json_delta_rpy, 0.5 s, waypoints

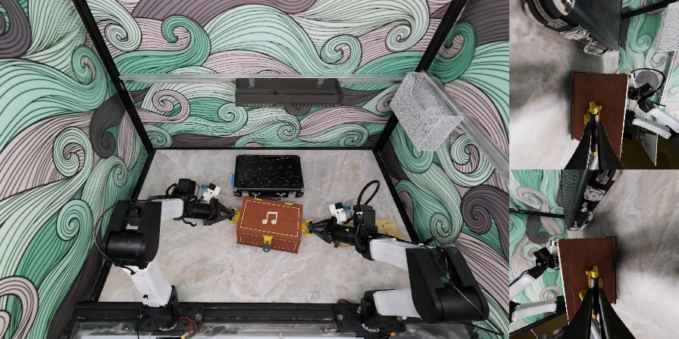R 268 -159 79, 42 79 -45, -12 -44 -89, 10. L 321 135 83, 14 -89 -44, -4 -45 89, 10. Camera -139 40 871, 65 1 -76, 0 -100 0

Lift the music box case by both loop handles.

{"right": {"position": {"x": 5.0, "y": 1.0, "z": 7.3}, "rotation": {"roll": 0.3, "pitch": -1.9, "yaw": 0.2}, "grip": 0.00}, "left": {"position": {"x": 3.3, "y": 0.1, "z": 3.0}, "rotation": {"roll": -0.6, "pitch": -1.5, "yaw": -0.1}, "grip": 0.00}}
